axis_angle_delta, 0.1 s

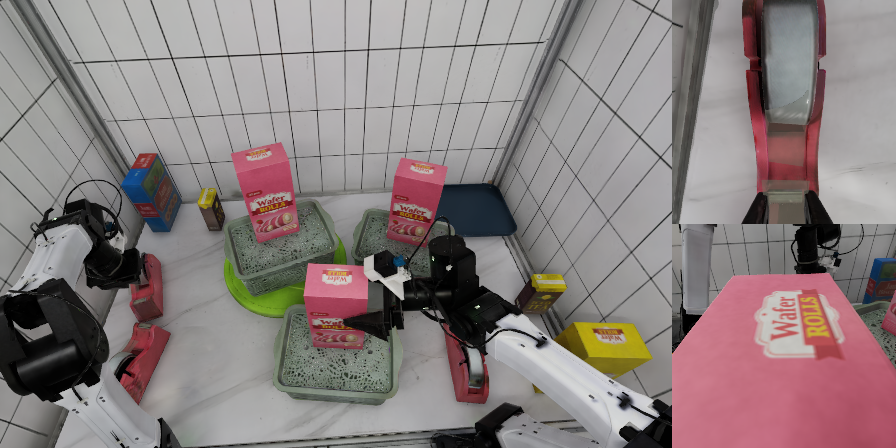R 220 -50 253, 13 97 -21, 99 -13 -1, 92. L 374 459 116, 18 6 -98, 29 -96 -1, 22. Camera -94 -15 818, 66 -2 -75, -6 -100 -2

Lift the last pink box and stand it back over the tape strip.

right position: 0.0 0.0 0.0; gripper: 9.2
left position: 0.0 0.0 -0.2; rotation: -1.00 0.02 -0.01 0.3; gripper: 1.6
